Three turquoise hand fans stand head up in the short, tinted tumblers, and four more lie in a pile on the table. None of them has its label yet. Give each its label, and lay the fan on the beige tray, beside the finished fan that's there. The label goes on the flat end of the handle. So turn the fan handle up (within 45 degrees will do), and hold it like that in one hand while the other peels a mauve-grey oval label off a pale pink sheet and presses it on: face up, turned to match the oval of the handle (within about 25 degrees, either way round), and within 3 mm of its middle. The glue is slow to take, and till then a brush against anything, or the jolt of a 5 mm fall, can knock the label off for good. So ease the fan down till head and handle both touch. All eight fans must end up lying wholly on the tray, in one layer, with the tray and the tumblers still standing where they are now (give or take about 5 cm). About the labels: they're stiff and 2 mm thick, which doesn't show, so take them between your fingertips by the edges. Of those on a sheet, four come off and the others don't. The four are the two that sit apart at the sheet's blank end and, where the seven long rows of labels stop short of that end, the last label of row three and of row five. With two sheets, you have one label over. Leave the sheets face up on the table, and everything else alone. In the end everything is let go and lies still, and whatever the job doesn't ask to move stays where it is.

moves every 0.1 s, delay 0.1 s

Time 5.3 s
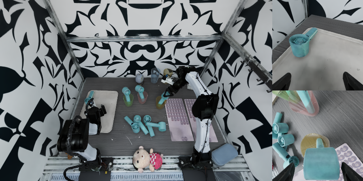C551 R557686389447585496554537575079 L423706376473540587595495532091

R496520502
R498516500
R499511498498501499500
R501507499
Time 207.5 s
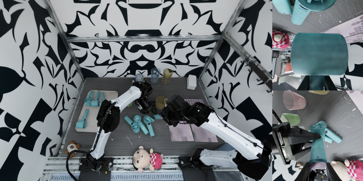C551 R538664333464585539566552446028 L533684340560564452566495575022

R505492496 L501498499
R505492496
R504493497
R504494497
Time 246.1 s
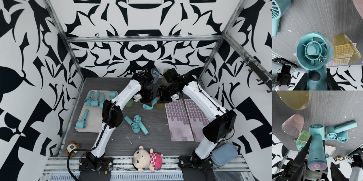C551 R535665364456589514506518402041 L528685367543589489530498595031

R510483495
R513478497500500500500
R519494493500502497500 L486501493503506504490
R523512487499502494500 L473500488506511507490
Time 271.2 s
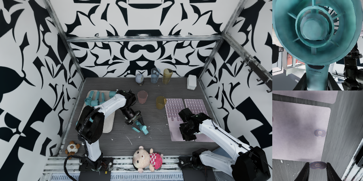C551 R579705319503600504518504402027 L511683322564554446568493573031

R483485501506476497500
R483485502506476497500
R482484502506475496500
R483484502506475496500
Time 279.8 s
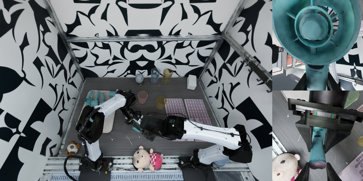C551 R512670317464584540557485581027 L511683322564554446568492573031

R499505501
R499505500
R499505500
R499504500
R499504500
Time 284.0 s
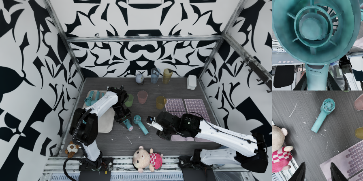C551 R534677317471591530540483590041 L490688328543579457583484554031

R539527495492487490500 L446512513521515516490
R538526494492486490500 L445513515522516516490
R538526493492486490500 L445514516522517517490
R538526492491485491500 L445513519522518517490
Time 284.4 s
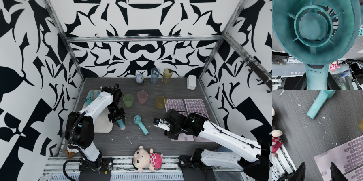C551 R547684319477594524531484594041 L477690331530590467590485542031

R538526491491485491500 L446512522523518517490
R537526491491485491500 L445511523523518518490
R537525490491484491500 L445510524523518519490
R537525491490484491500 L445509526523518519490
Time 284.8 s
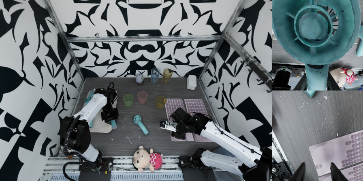C551 R559692319484597518522485596041 L463693335516597481596490527031

R537525491490485492500 L446508528523517519490
R536525490490484492500 L445507530523517520490
R536525490490484493500 L445505531524517521490
R534524491491485493500 L447504532524516521490
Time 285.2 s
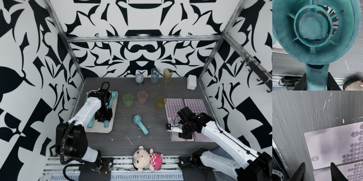C551 R572699320492599512512489599041 L450696340503600496599497512031

R533524492492485494500 L449504532523515521490
R528525494493487495500 L454508527520512519490
R525525496493490495500 L459511521517509516490
R515518496494492497500 L469507517513506513490
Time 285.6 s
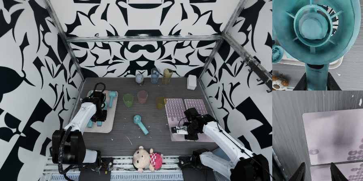C551 R583706320497600507503493600041 L439700344492599510600508500031

R509518497495495498500 L478500517511503511490
R506518496496497499500 L484494518510502510490
R505517494495499500500 L486494515509501509490
R503516493495500500500 L486494512508500508490
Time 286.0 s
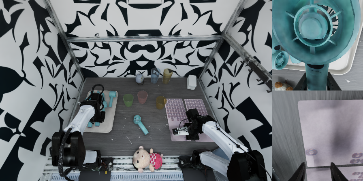C551 R587712320500600506499494600041 L435702345489598514599511496031

R500514494496500501500 L487495511508500508490
R499515492495501501500 L488495509507499507490
R499512492495501501500 L491497507505499505490
R500510490494501501500 L494498505503499503490
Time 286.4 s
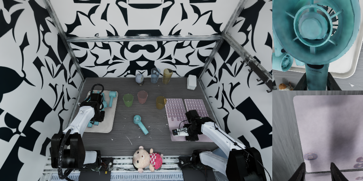C551 R587715321500600506499494600041 L433701347485597520599516496031

R500510489493501501500 L497500502
R500511486492501500500
R500511485492501500500
R500508486493501501500
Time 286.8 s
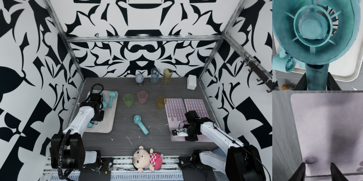C551 R587717321500600506499494600041 L432700348482596522598519497031

R500506488494500501500
R499504489494500501500
R499504489494501501500
R499504488494501501500
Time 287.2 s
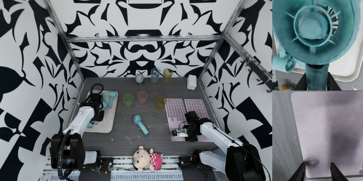C551 R587718320500600505499495600041 L432700348482596522598519497031

R499504488493501501500
R499503489494500501500
R499502490495500501500
R499500493497500501500
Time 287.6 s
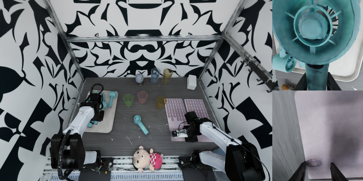C551 R587719319500600502499498600041 L432700348482596522598519497031

R499500495
R499500497
hold
hold
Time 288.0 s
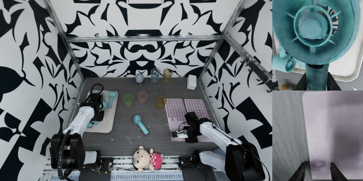C551 R587719317500600500499500600041 L432700348482596522598519497031

hold
hold
L500509503501500500490
L500518506503500500490
L500526507503500500490
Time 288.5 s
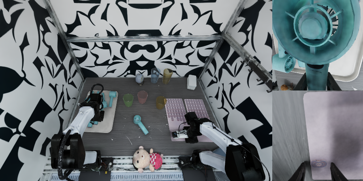C551 R587719317500600500499500600041 L432702348483596521598518497031

L501528509503500500490
L501527511503500500490
L500526510503500500490
L500523509
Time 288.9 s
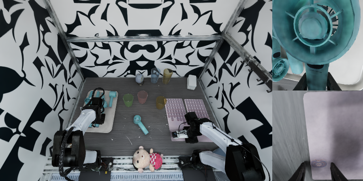C551 R587719317500600500499500600041 L432710347483596521598518497031

L500520508502500500490
L500516507
L500514506
L500513505500500500490
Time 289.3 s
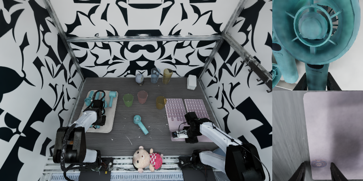C551 R587719317500600500499500600041 L432716347483596522598518497031

L500512504
L500512504499500500490
L500511503499500500490
L500509502
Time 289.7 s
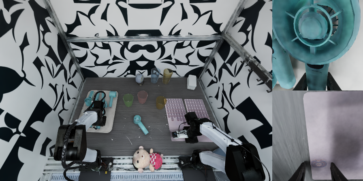C551 R587719317500600500499500600041 L432719347483596521598518497031

L500508501498500500490
L500507501
L500507501
L500507501
L500507501
L500505501499500500506
L500503501
L500502501500500500514
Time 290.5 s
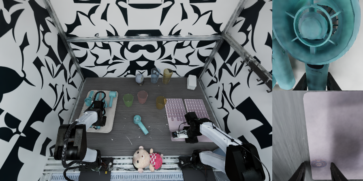C551 R587719317500600500499500600041 L432719347483596521598518497031

L500501501500500500505
L500501501500500500509
hold
L502493494498500501505
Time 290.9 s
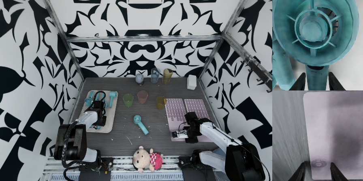C551 R587719317500600500499500600041 L432719348483596522598518497041

L503484488496499501500
L505473486495500501500
L506462488497500501500
L510460491498505501500
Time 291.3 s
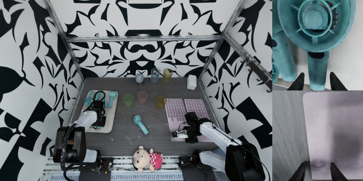C551 R587719317500600500499500600041 L432715345483597519598518497044

L513463490497508501500
L517471491496514501500
L521476494495519501500
L525484497496524501500
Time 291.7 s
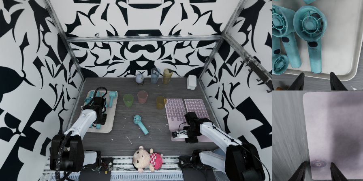C551 R587719317500600500499500600041 L437704345485597521598518489044

L528488499497527501500
L530492499497529501500
L531492499497530501500
L532492500497530500500
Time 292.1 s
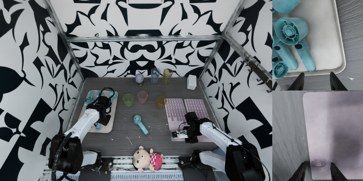C551 R587719317500600500499500600041 L444702344488597521591519464044

L532492500496530500500
L532494499496530500500
L532496498495530500500
L532497497495530500500
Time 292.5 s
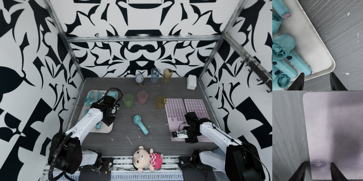C551 R587719317500600500499500600041 L454701344494597521577518439044

L532496497495531500500
L532496497496531500500
L532496497496531500500
L532497496495530500500
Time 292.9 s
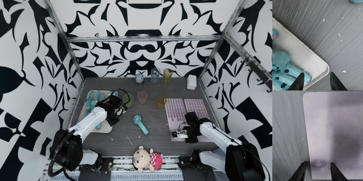C551 R587719317500600500499500600041 L463700344499598519556516419044

L532497496495530500500
L533497495495531500500
L533496494495531500500
L533496494496531500500
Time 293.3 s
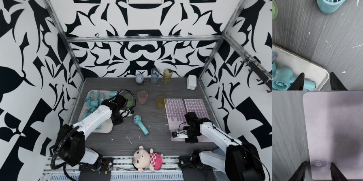C551 R587719317500600500499500600041 L472700344504599516531514406044

L532497494495531500500
L532498493495531500500
L532498493495531500500
L532499492495531500500
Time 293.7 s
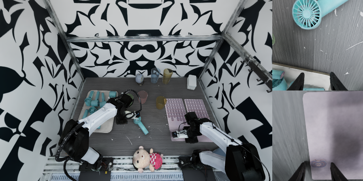C551 R587719317500600500499500600041 L481700343507599512503512401044

L532499491495531500500
L531499491495531500500
L531500491494531500500
L531500491494531500500
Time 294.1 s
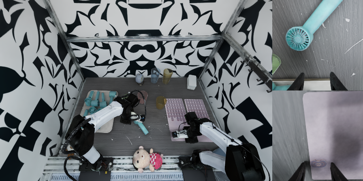C551 R587719317500600500499500600041 L490700343509599507474509404044

L531502490494532501500
L530504489494532501500
L529505489494532501500
L526507490494530501500
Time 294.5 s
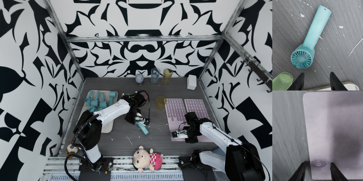C551 R587719317500600500499500600041 L499701343509600502448507415044

L523508490494527501500
L520508490494524501500
L516507490494519501500
L513507490494515501500
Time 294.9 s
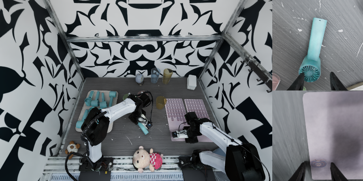C551 R587719317500600500499500600041 L506703343507600498429504430044

L511506490495512501500
L510506490495510501500
L511506491495509501500
L511506492495509501500
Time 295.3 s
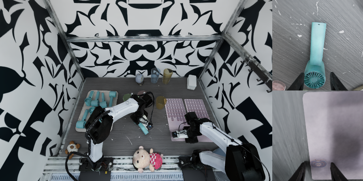C551 R587719317500600500499500600041 L508705343506600497422503437044

L509505491494508501500
L506504490495506501500
L504502489495504501500
L503501489495503500500
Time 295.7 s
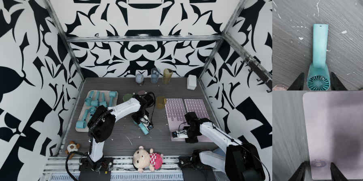C551 R587719317500600500499500600041 L510706343506600496419502441044

L503501489495503500500
L503501489495503501500
L503501491496502501500
L502501493497502501500
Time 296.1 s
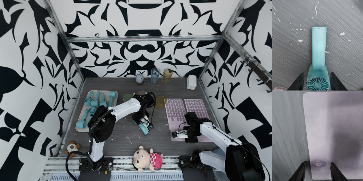C551 R587719317500600500499500600041 L510706342506600494418501442044

L500501496
hold
hold
hold
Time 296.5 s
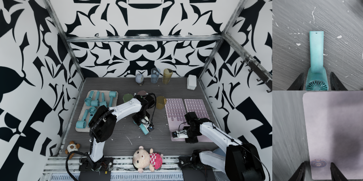C551 R587719317500600500499500600041 L511707340505600491418499443044

hold
L503508502501500499500
L506517503501500498500
L506524503
L504529500
L502527498
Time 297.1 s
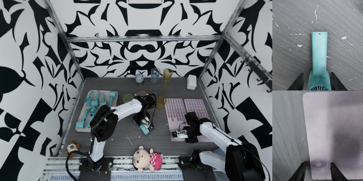C551 R587719317500600500499500600041 L512710341506599492417500444044

L502524498
L502519498500500499500
L501517498
L500515498
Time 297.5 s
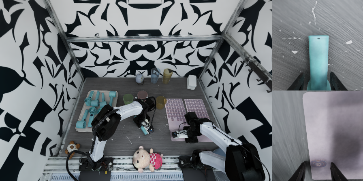C551 R587719317500600500499500600041 L512716340506599491417500444044

L499514497
L499511497
L498508497499499501500
L498506497
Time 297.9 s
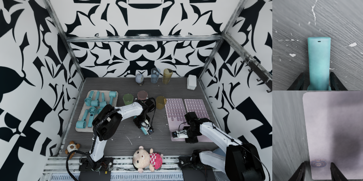C551 R587719317500600500499500600041 L512719340506599491417500444044

L498506497
L498504497
L499503497
L499503497500500500475
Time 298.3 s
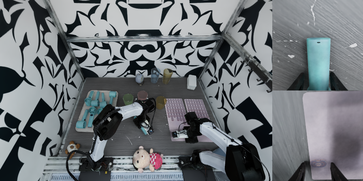C551 R587719317500600500499500600041 L512720340505599491417499444044

L498503498500500500475
L499502499500499500486
L499502499500499500489
L499502499500499500489
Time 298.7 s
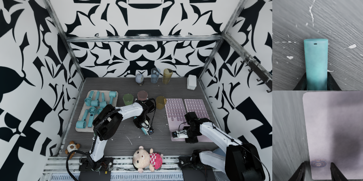C551 R587719317500600500499500600041 L512720339505599490417499444031

L499502499500500500489
L499502499
L499502499
L499494500501500499490
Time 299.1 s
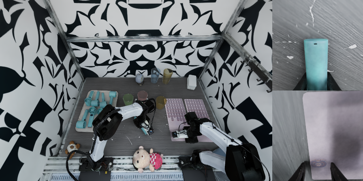C551 R587719317500600500499500600041 L512720339506599491417499444031

L499487500503500497490
L500479500504499495490
L501470501506499493490
L505463504508496489490
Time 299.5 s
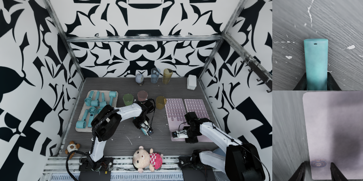C551 R587719317500600500499500600041 L511720339507599492417501444031

L510457509510493485490
L514459512510488480490
L517464515510485478490
R500504499498500500500 L517470516509482477490
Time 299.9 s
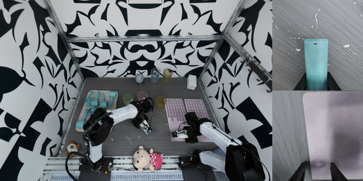C551 R587719317500600500499500600041 L512712338518598498422513439031

R500508499497501500500 L518471519509480475490
R500508497497500500500 L517470522509478474490
R500506497497500500500 L518468524510478473490
R500504497 L519466525510478472490
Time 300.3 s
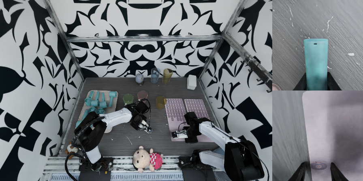C551 R587720317500600498499502600041 L513711338533594506438526426031

R500504497 L519464526511478471490
R500504497 L518463527511477470490
R500504497 L518461528512477470490
R500504497498500500495 L518458529512477470490
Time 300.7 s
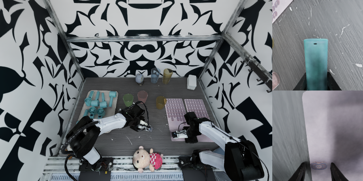C551 R587720317500600498499502600041 L514710339547586517460538417031

R500504497498500500495 L518456530513477469490
R500504496498500500494 L517454530514477469490
R500504495 L516453530514476469490
R500504494497500500495 L515451530514476469490
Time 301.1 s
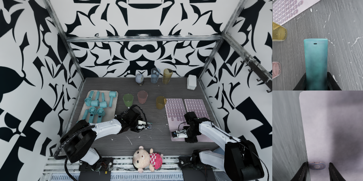C551 R587720318500600499499501600035 L515708341558576530486545412031

R500504493496500500500 L515448529515476468490
R500504493497500500494 L513447529515476468490
R500503493497500500495 L512445529516476467490
R500503494497500500494 L511443529516476467490
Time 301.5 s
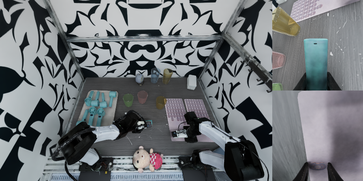C551 R587720318500600500499500600030 L516707343563563545513549413031

R501504493497500500495 L510443528515475466490
R500504493497500500493 L507445527514475466490
R500504493497500500494 L505448525513475466490
R500499493497500500504 L502450524513475466490
